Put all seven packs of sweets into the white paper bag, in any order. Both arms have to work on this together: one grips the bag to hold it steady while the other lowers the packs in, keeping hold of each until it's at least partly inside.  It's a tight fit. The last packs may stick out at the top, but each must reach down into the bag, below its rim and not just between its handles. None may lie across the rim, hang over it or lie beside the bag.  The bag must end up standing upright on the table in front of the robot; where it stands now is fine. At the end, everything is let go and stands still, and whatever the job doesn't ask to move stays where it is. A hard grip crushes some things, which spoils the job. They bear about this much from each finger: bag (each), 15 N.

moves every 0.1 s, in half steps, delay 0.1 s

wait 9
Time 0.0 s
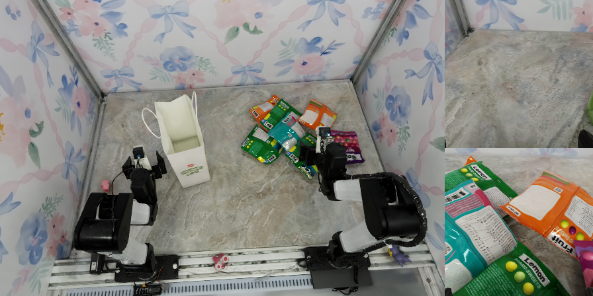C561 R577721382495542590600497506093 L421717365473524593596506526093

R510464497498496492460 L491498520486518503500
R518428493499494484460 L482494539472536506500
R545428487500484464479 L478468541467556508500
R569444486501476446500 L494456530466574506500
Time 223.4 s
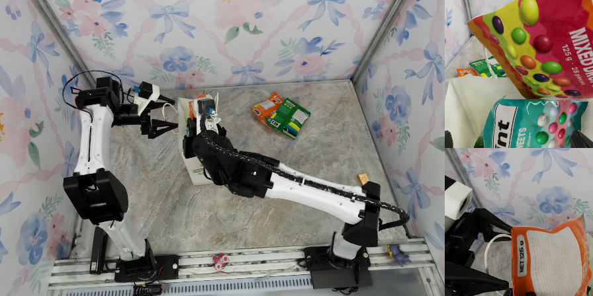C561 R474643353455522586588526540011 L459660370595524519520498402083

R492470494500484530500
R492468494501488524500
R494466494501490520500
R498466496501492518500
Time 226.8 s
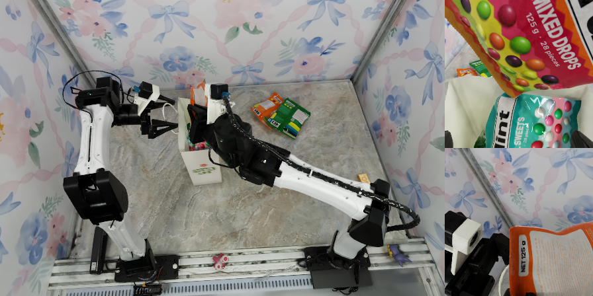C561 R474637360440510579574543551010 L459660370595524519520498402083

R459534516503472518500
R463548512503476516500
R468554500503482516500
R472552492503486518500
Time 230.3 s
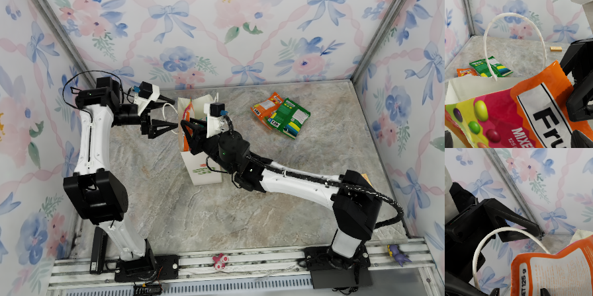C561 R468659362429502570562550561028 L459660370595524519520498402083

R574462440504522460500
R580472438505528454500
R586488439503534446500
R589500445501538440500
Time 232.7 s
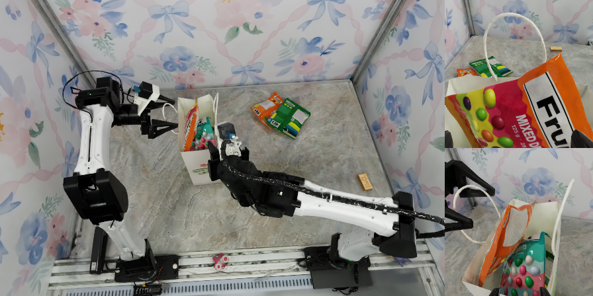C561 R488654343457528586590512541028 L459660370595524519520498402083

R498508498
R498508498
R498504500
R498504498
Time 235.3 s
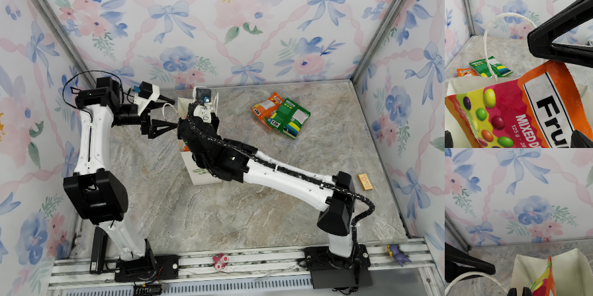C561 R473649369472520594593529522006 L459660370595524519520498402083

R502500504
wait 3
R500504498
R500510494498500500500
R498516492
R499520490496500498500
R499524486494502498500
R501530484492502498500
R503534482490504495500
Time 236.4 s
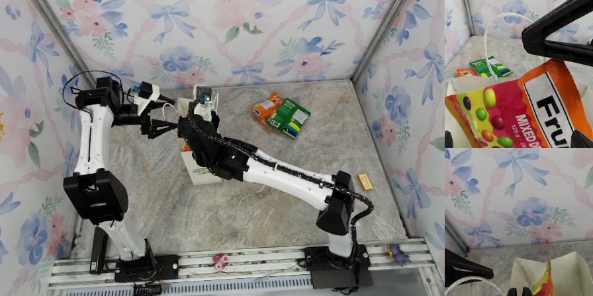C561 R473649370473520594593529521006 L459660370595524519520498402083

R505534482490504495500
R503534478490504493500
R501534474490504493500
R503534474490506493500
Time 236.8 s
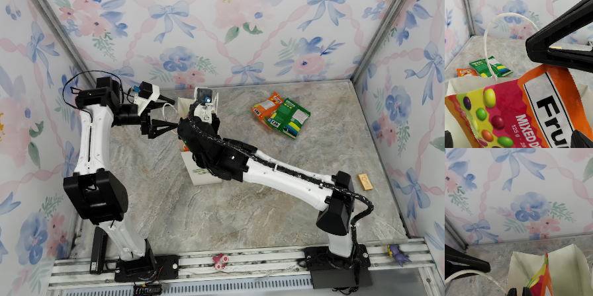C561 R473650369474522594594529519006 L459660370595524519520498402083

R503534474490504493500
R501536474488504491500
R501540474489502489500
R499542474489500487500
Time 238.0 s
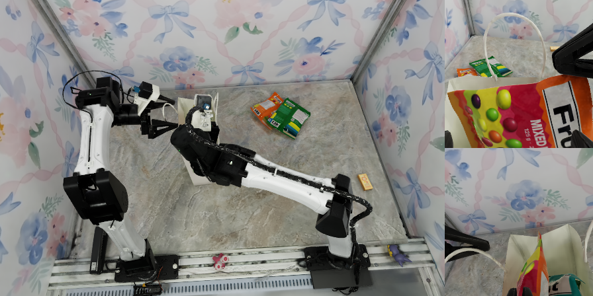C561 R473653364476528593594529515006 L459660370595524519520498402083

R497568476485498477500
R497572478485496477500
R495574478483496477500
R495578480481496475500
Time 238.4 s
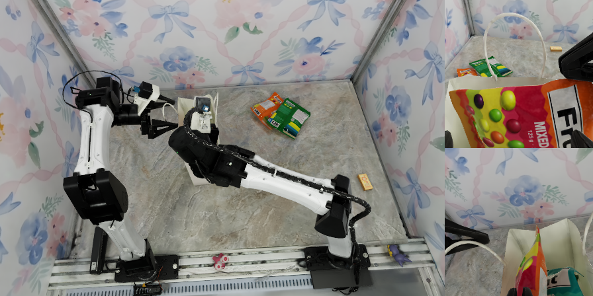C561 R473654362477530592595528515006 L459660370595525519520498402083

R493580480481496475500
R493586480479494475500
R493590480480494473500
R493594480478494473500
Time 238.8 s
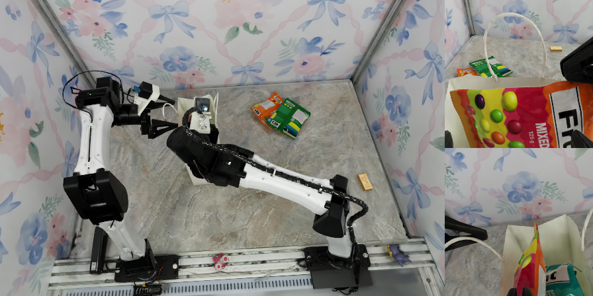C561 R473654362478533592595527513006 L459660370595525519520498402083

R491596481478492473500
R491600479476492471500
R491604479476492471500
R491602481476492471500
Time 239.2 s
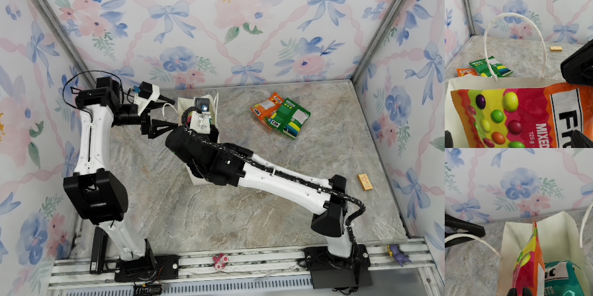C561 R473655362478535591596527513006 L459660370595525519520498402083

R491602481478492473500
R491602481478492473500
R491600481480492473500
R491600481480490473500
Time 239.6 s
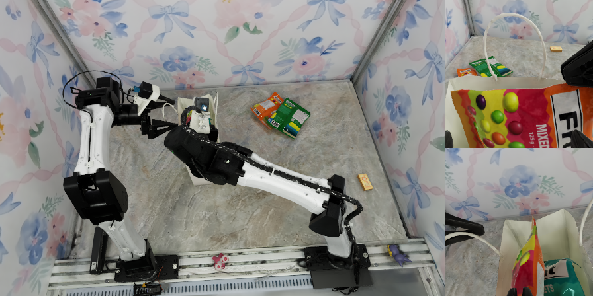C561 R473655361479536591596526512006 L459660370595525519520498402083

R491600481480490473500
R491600481480490473500
R489598479480490473500
R493574486485494479500
R495548490489496485500
R496522496494498492500
R496498498498500498500
R505474476498498498500
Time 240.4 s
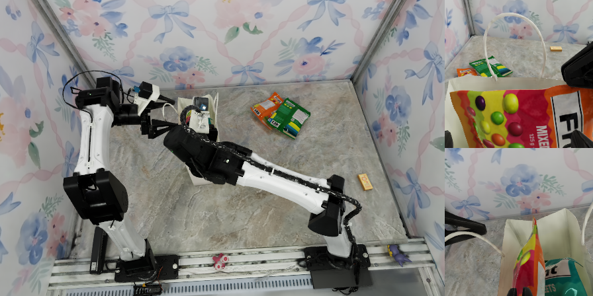C561 R473655361478537590595527512006 L459660370595525519520498402083

R515450455498496496500
R554460425503484482500
R590480403508472468500
R632506401513464451540
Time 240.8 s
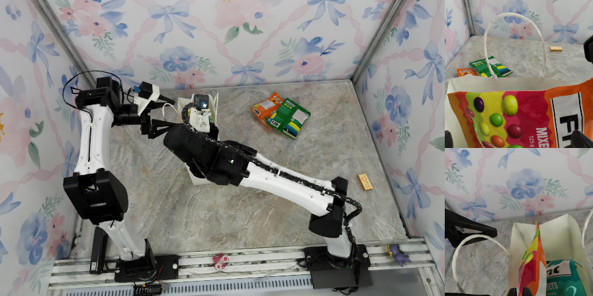C561 R475651356475537589596523517006 L459660370595524519520498402083

R647488418519462453540
R647492456521468451527
R643514482521476441507
R629552519516488429500
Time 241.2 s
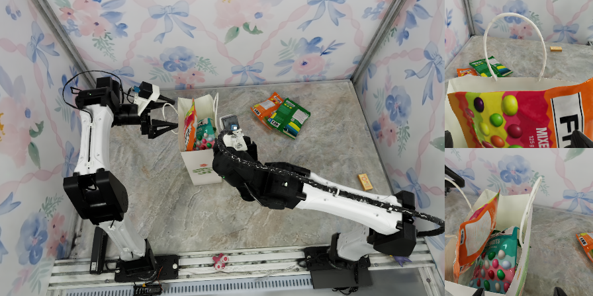C561 R498652344470538587594497534050 L459660370595524519520498402083

R620580543513496421500
R592600565507506418500
R574612574501510418500
R561614582494516422500
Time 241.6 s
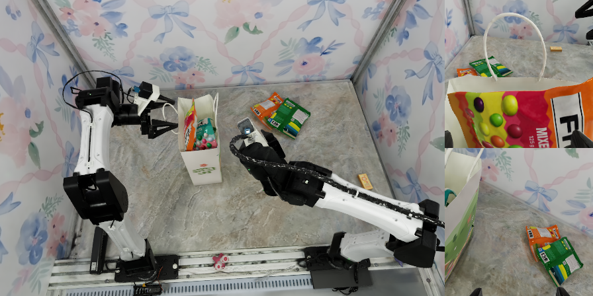C561 R517663352486542589586461532052 L459660370595524519520498402083

R561624586490520423500
R565628586486522425500
R569624586484524425500
R565618588484526427500
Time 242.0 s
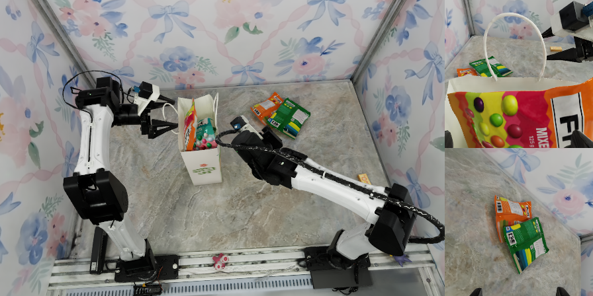C561 R524682368512549586569434529052 L459660370595524519520498402083

R559610592482526427500
R557598589482524431500
R563592584480522433500
R571594562481518439500
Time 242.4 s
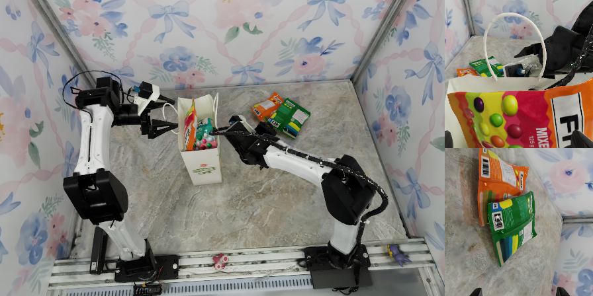C561 R531704385539550577547417531052 L459660370595524519520498402083

R570598544481516447500
R553580521488510461500
R533558512495504476500
R518522503503502486500
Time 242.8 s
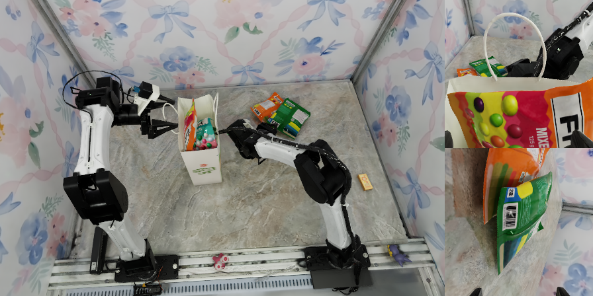C561 R540722393554548569530412537052 L459660370595524519520498402083

R514504495503502488500
R519506487501504488500
R521508483497504486500
R521510483497504486500
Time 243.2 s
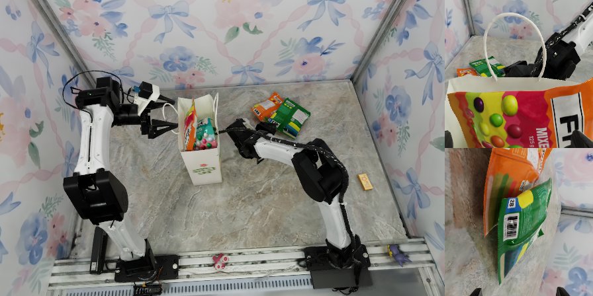C561 R539722395554547570531412535052 L459660370595524519520498402083

R523510483497504486500
R521512483497502488500
R517510485495502490500
R509506490496502494500
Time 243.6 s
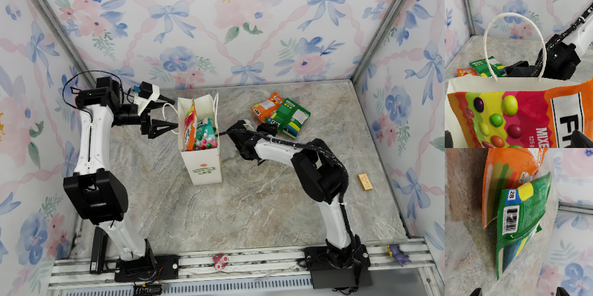C561 R541723394556545569527411535052 L459660370595524519520498402083

hold
hold
R496496502
R496496504
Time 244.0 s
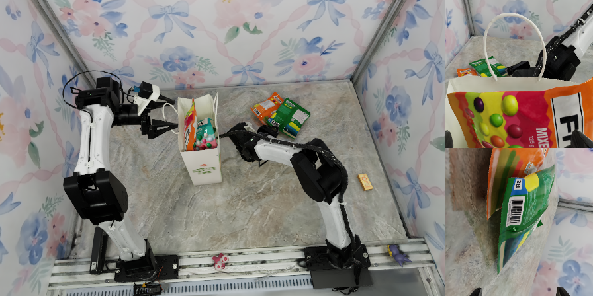C561 R543724393558544568525410537052 L459660370595524519520498402083

R496496504
R494496504
R494496504
R496496504
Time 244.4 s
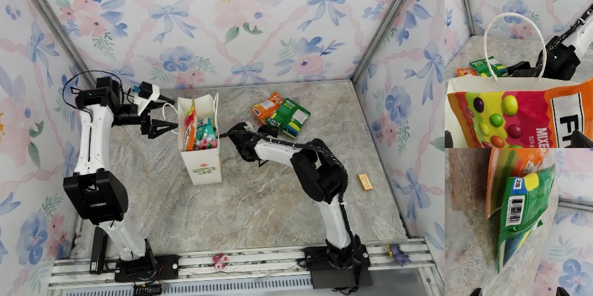C561 R542724393558544568525410536052 L459660370595524519520498402083

hold
hold
hold
R510526509500496502500
R521552519500492502500
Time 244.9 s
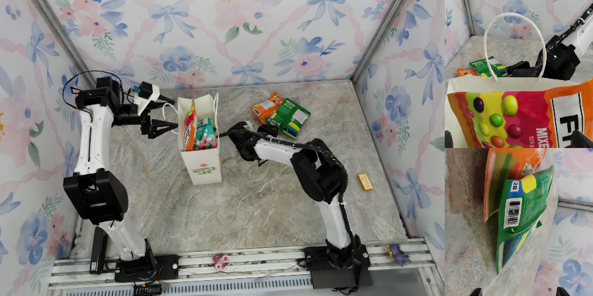C561 R542723393558544569526410536052 L459660370595524519520498402083

R529566526500494502500
R532568528498494500500
R522550535498494504500
R516536535500494504500
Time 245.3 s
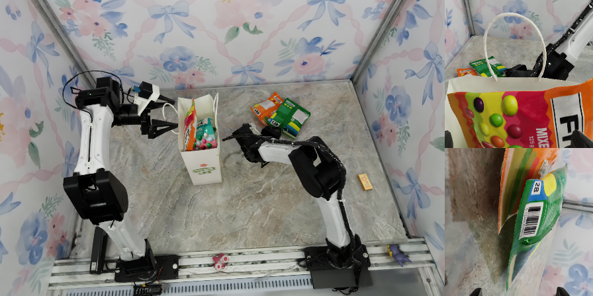C561 R547731396558543569525410535052 L459660370595524519520498402083

R522524541500494506500
R527520546498494504500
R533516548498494504500
R533514550498494504500
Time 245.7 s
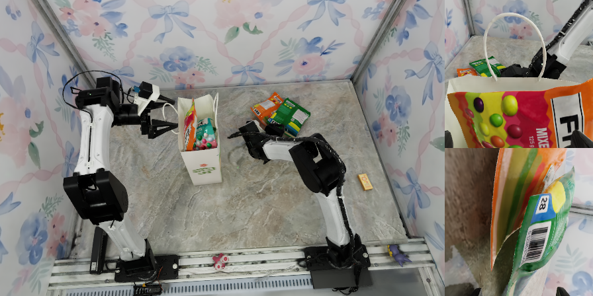C561 R551734402558543569525410534052 L459660370595524519520498402083

R520512541496492504500
R506508530496492504500
R497506520496492504495
R495502514496492504495
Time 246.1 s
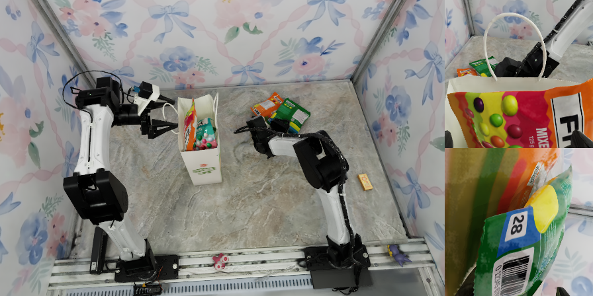C561 R556734407558542569525410534051 L459660370595524519520498402083

R495500512498492504494
R497496512498494504494
R497496512500496504494
R497494512500496506494
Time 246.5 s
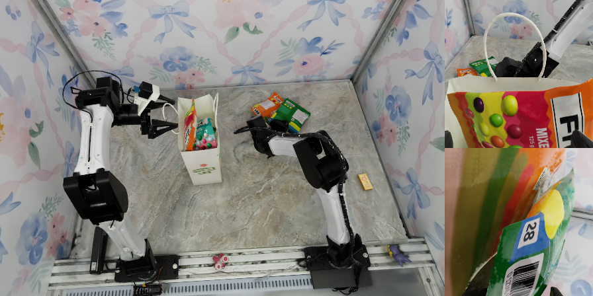C561 R556734408558543569524410536042 L459660370595524519520498402083

R499492512502496506494
R499492512500496506494
R499492512502496504494
R499492512502496504494
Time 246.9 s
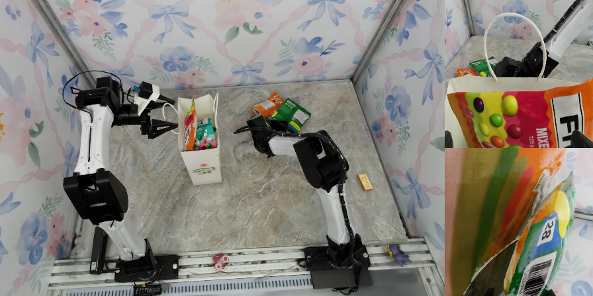C561 R556734408557544569524410537034 L459660370595524519520498402083

R499492510502496504494
R499492512502496504494
R499492510502498504494
R498490508504498504494
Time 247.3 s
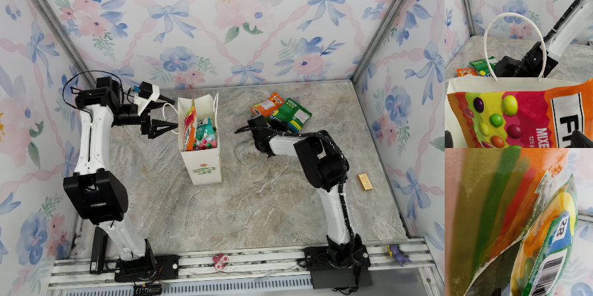C561 R556735408557544569524411538025 L459660370595524519520498402083

R496490506504498504494
R496490504504498502494
R498492502502500502494
R498492500502500502494
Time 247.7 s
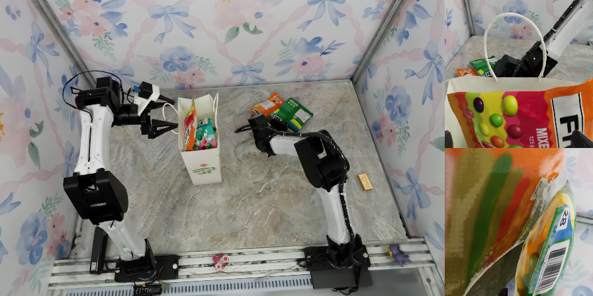C561 R556735409555545570525411537016 L459660370595524519520498402083

R500492498500500500494
R500494498
R500494498
R500494498
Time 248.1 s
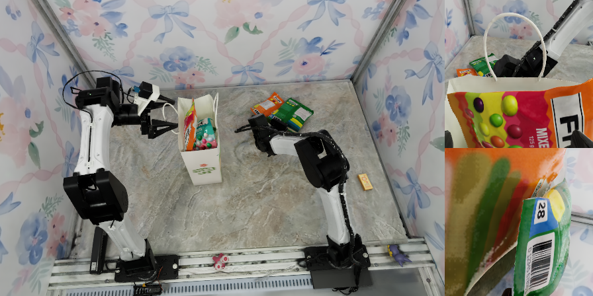C561 R556734409555545570525411537012 L459660370595524519520498402083

R500494498
R500494498
R500494498
R500494500
R500496500
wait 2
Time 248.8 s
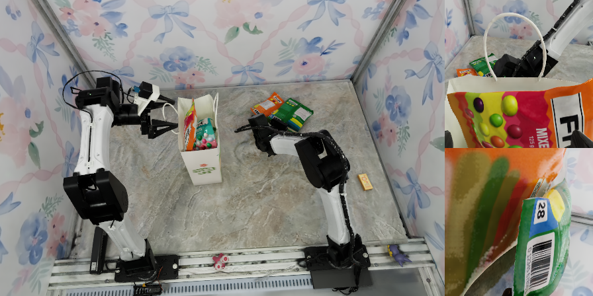C561 R556734409555545570525411538012 L459660370595524519520498402083

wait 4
R502492498508502508500
R504488498515502517500
R510478493530502536500
R515474491543502555500
R521468491556502571500
R520460497567502584500
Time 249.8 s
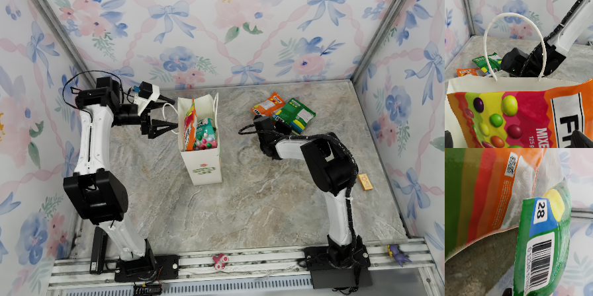C561 R558732405550545574538412528012 L459660370595524519520498402083

R518460499577500593500
R516458499581498597500
R492420500579496593500
R468376500575494586500
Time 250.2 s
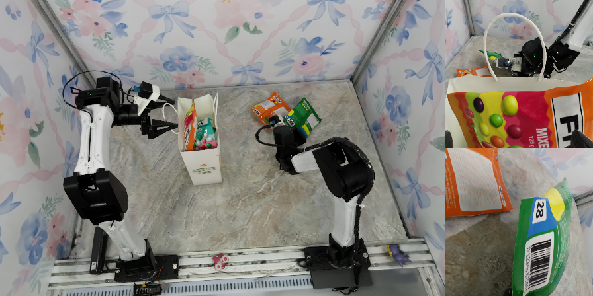C561 R565729401537539584569428503012 L459660370595524519520498402083

R428356492562490574500
R405352481550488563500
R380380461531484546500
R375414445514484531500
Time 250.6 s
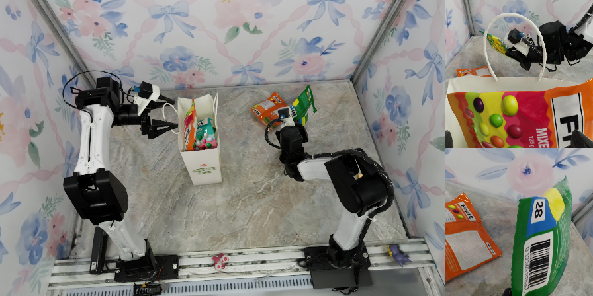C561 R557708398524523594589456488012 L459660370595524519520498402083

R390436434503488520500
R402438430499492514500
R414426421499492514500
R421420415501494512500
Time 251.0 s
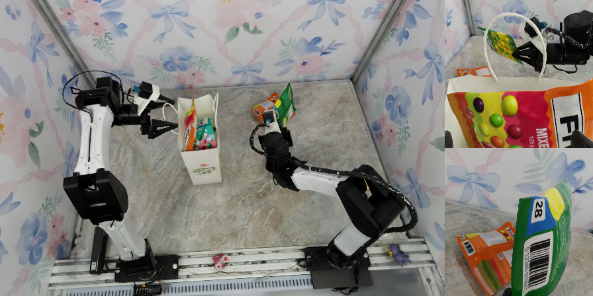C561 R538695386512522597594465496012 L459660370595524519520498402083

R433418406501492512500
R442422400500492508500
R460426394500492508500
R472424390500492506500
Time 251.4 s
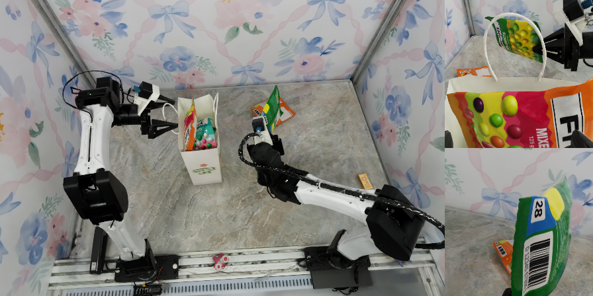C561 R525680369502520598596472503012 L459660370595524519520498402083

R490424389502492506500
R500422390502490506500
R496420392502486508500
R486418391502484508500
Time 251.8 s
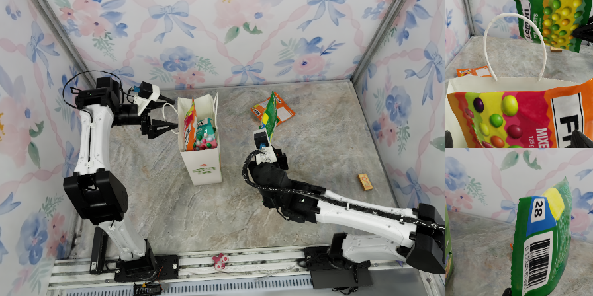C561 R522665350492518598597478512012 L459660370595524519520498402083

R460420400501480510500
R439426406499476510500
R412438423499474510500
R390444436499472510500
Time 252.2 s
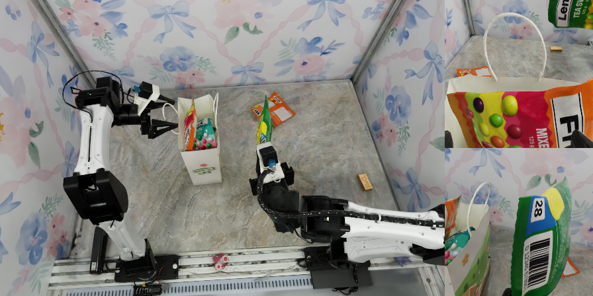C561 R517648332475514596596488526012 L459660370595524519520498402083

R369456438498470508500
R357462436497468510500
R371468439497468510500
R391474446497472512500
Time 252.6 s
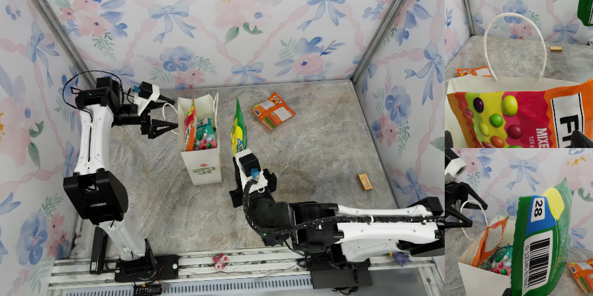C561 R501639322461512591592494540012 L459660370595524519520498402083

R424488466498480508500
R445494479500486504500
R459502488500490502500
R463504490500492500500
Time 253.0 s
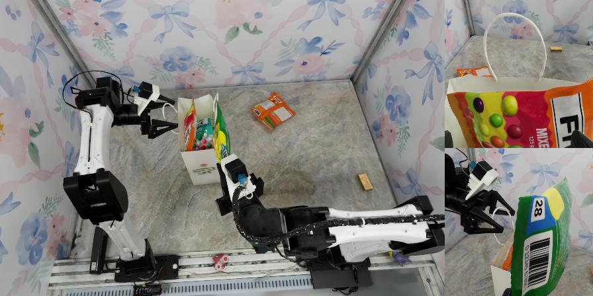C561 R494636318454511588589498546012 L459660370595524519520498402083

R463506490500492500500
R463506490500492500500
R469506490500494500500
R480504493
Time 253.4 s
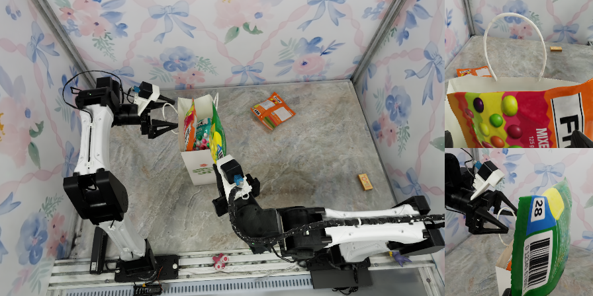C561 R491636317453512587588498548012 L459660370595524519520498402083

R492498496
R500494500
R502494500
hold
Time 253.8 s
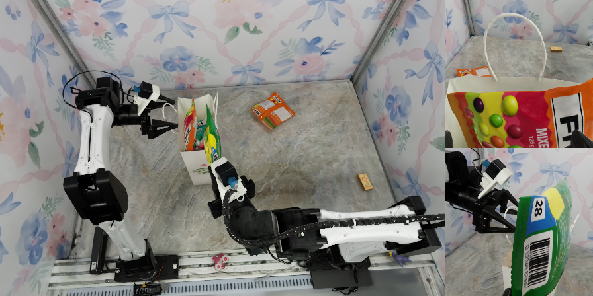C561 R489637316451512586587498549012 L459660370595524519520498402083

hold
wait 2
R494514538504502502500
R488528575508502502500
R480542605512502503500
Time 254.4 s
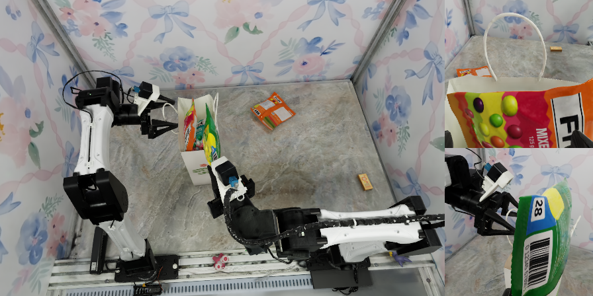C561 R488636318451510587587499549012 L459660370595524519520498402083

R477552617516502503500
R468544608516496507500
R462542604518494507500
R462540604518492509500
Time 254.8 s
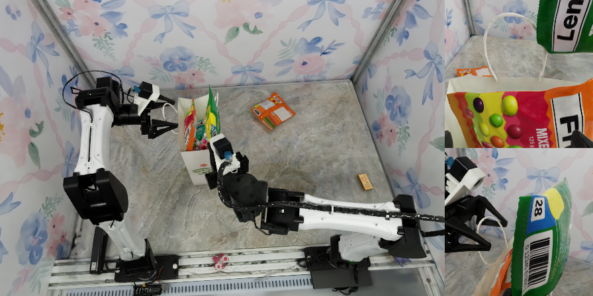C561 R487644337456505589589497545012 L459660370595524519520498402083

R468542604520494509500
R476552573519494515500
R480560541519492519500
R489560509519492521500
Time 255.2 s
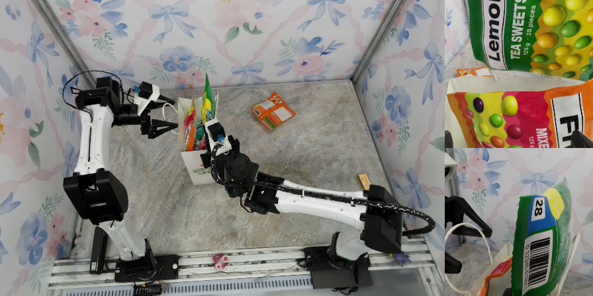C561 R483653354457498590590496542012 L459660370595524519520498402083

R496552498519494523500
R502536492515494525500
R506528492513496525500
R508518494511496523500
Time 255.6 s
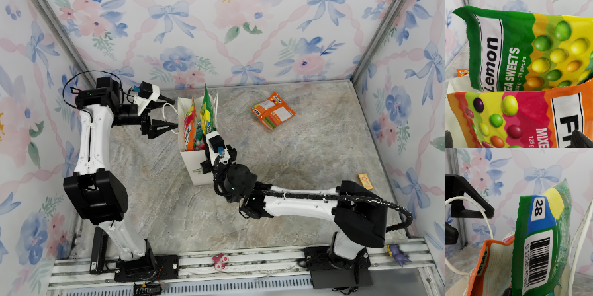C561 R482664354456490589590499544012 L459660370595524519520498402083

R508516494507498518500
R508512496505498512500
R506512496504498506500
R506514498
